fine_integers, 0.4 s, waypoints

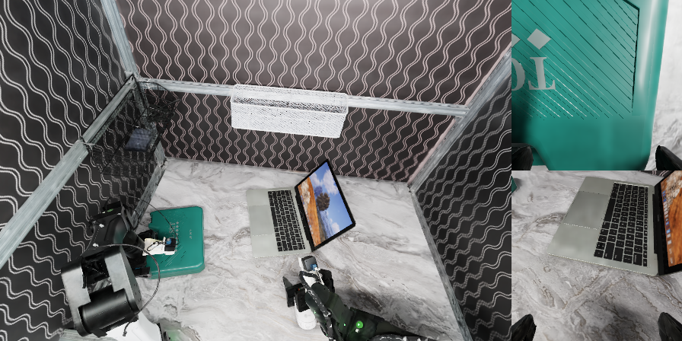R 234 -51 117, 78 36 -52, 43 -90 1, 93. L 245 426 60, 3 -17 -99, -97 -26 2, 93. Camera -60 76 876, 67 5 -74, 11 -99 3
23381,-5142,11688,-25061,-5665,-14175,9320,24540,42583,6032,23951,-18407,1891,9320

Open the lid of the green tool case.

23398,-5166,11667,-25068,-5654,-14193,9320,24443,42381,5574,23949,-18411,1886,9320
